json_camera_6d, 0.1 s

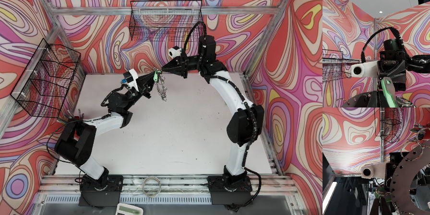R 15 -159 737, -98 20 -8, 5 59 81, 1. L -27 -138 749, 72 -67 -17, 52 69 -49, 1. Camera 937, -2 -56 -83
{"right": {"position": [0.015, -0.159, 0.737], "rotation": [-0.208, -0.784, 0.585, 0.053, 0.588, 0.807], "gripper": 0.001}, "left": {"position": [-0.027, -0.138, 0.749], "rotation": [-0.448, -0.266, -0.853, 0.525, 0.694, -0.492], "gripper": 0.001}}

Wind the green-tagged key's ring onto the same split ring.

{"right": {"position": [0.015, -0.159, 0.737], "rotation": [-0.206, -0.785, 0.584, 0.053, 0.587, 0.808], "gripper": 0.000}, "left": {"position": [-0.027, -0.138, 0.749], "rotation": [-0.447, -0.267, -0.854, 0.526, 0.693, -0.492], "gripper": 0.000}}
